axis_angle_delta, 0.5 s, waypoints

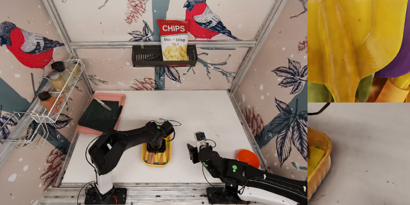R 203 -138 160, 84 27 -47, 31 -95 0, 47. L 222 50 42, 6 -1 -100, 0 -100 1, 33. Camera -130 61 874, 65 0 -76, 0 -100 -1

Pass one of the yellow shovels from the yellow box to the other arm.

right gripper: 4.6
left position: -0.2 0.3 -0.1; rotation: 0.96 0.19 0.22 1.0; gripper: 3.3
